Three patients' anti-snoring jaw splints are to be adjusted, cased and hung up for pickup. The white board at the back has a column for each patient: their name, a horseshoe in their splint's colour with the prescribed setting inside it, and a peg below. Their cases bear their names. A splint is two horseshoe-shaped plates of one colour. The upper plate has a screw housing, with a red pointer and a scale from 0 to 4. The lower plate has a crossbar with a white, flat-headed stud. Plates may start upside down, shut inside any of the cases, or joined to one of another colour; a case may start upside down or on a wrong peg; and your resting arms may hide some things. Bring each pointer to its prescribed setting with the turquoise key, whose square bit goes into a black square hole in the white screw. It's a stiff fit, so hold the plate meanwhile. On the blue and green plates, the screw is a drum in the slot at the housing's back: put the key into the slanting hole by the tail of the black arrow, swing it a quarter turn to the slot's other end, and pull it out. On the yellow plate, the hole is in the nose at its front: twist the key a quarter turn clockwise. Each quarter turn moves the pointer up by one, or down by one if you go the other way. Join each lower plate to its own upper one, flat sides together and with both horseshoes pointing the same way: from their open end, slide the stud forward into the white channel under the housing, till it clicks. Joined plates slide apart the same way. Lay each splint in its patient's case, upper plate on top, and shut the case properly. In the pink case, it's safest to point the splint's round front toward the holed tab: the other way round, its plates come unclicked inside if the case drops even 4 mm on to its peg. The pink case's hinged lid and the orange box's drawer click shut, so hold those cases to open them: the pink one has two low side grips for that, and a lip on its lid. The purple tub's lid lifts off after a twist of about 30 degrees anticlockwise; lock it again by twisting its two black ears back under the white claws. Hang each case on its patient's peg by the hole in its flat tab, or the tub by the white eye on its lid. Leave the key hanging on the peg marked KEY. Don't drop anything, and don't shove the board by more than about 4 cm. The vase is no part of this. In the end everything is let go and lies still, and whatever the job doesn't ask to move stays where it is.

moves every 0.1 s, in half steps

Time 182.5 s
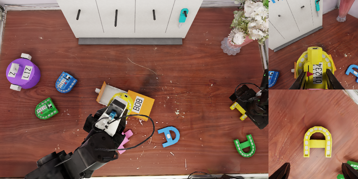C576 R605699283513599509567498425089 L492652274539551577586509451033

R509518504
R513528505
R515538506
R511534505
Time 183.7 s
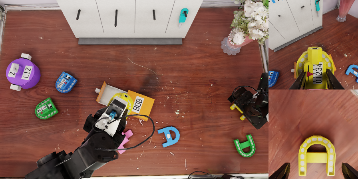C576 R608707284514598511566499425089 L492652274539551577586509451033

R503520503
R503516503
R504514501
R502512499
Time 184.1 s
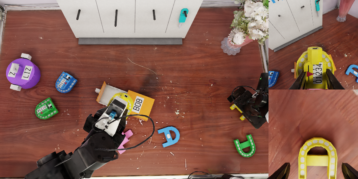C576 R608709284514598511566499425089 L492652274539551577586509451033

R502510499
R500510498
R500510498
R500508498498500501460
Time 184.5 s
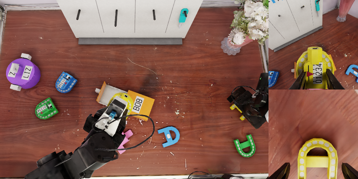C576 R608710284514598510567499425080 L492652274539551577586509451033

R500504498498500501460
R500502500500500500460
R500500500500500500460
R500500500500500500460
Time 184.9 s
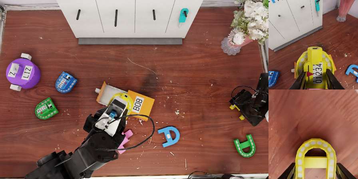C576 R608710284514599510566498425066 L492652274539551577586509451033

R500500500500500500460
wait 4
R500494500 L513506505494500490490
R500488498 L525510508487500478490
R500462498 L557522521470502449490
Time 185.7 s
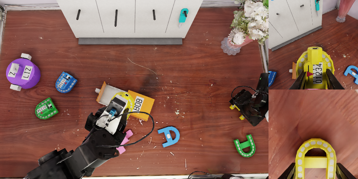C576 R608710284514599510567498425066 L493653275541552575587503451033

R501438496501500502490 L584530528453506424490
R487414501518508511490 L609538534438510404490
R472400505536514522490 L626538532428514393490
R443406506558524542490 L642530528419518389490
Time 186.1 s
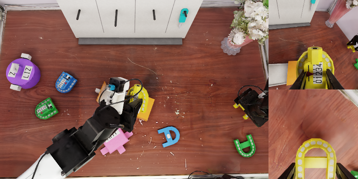C576 R607700284510598519563508423066 L505664283560553560580455460033

R418424504573530560490 L648518525415522388490
R398442503579528578490 L651508524409528394490
R390438519586524590490 L652494528406534398490
R386422535591510597490 L651474530407538404490
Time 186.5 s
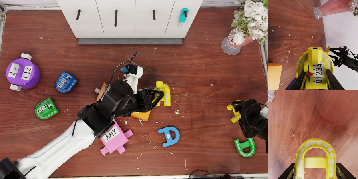C576 R595695279485585551539552424066 L525678290584543533548413492033

R380408540592496602490 L645468529407544412490
R375396538587476605490 L614464513424542433490
R368384532583458604490 L582462500443538450490
R367376526573440593490 L545456487465528468490
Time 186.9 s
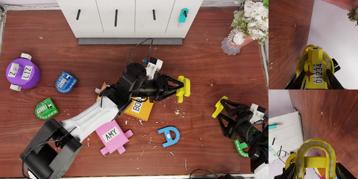C576 R578691282450546573503586448066 L542680295597523508521405524033

R366370517566426581490 L524456486483520477490
R379378513556432556490 L511466488493512486490
R389388507550442538490 L506478491498508491490
R411408502540458521490 L505484495500506494490
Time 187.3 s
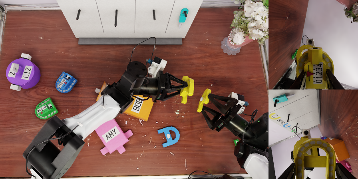C576 R562682285423515562487592462066 L544677294598517503516406529033

R438424499532474510490 L505486495501506496490
R469438498528486503490 L505490497503506497490
R486458498520492501490 L504492499
R491472496515494500490
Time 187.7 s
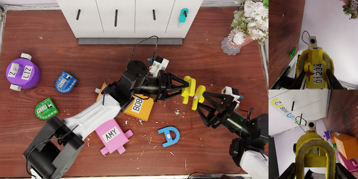C576 R557676286419507558486594470066 L545675293599515500515405528033

R491478496510494501490 L500504500
R491482494508494500490 L500506502
R491482494508494500490
R491486494508494500490
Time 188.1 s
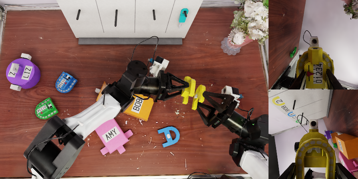C576 R557675286418506558486595471066 L545675293599516500515405528033

R493488496506496500490
R497492497
hold
hold
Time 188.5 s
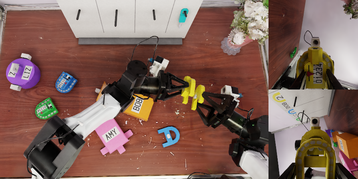C576 R556674286418504556487595473066 L545675294599515500515405527033

hold
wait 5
R500504500
R500506500500502500490
R500506500500504498490
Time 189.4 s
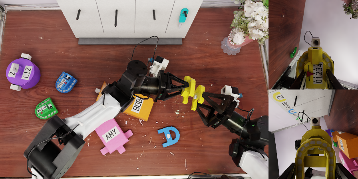C576 R556674285417504556487595473066 L545675294599515500515405527033

R495506503
R491504504
R490504506
R492502506
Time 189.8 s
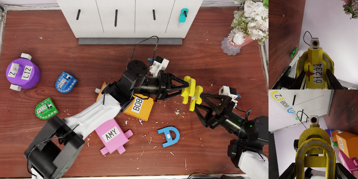C576 R554674285417505556487595473066 L545675294599515500515405527033

R497502505
R499502506
R501502504
hold
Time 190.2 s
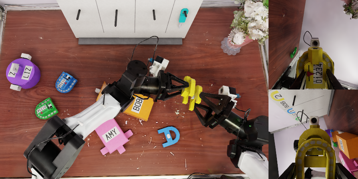C576 R554674285418505557487595473066 L545676294599516500515405527034

hold
hold
hold
hold
hold
